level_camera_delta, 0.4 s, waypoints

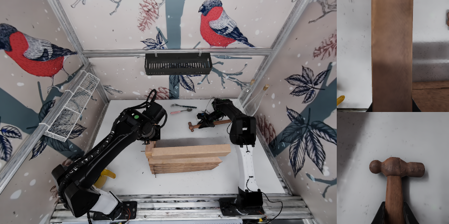R 217 779 525, -68 73 -11, -20 -4 98, 24. L -88 575 329, 0 94 34, 100 -1 2, 30. Camera 798, 0 77 64, 100 1 0

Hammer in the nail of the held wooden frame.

R496463501505501504476 L501500502501500500470
